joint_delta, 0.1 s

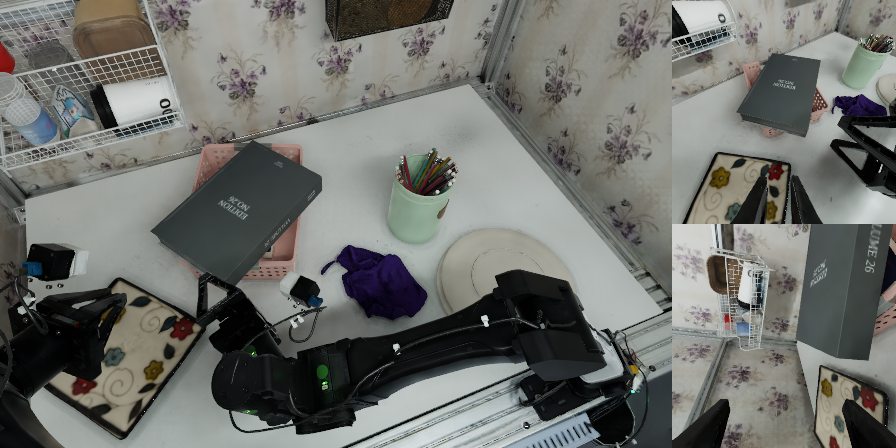R joints 76 130 97 9 62 100, 264 214 193, 96 23 -14, -10 -21 -97, 86. L joints 37 73 72 -72 58 68, 267 337 271, 66 -56 -50, -64 -77 2, 15. Camera -50 161 779, 53 -20 -83, -36 -93 0

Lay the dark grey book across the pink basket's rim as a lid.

R500504488449476497501 L500500500500500500501
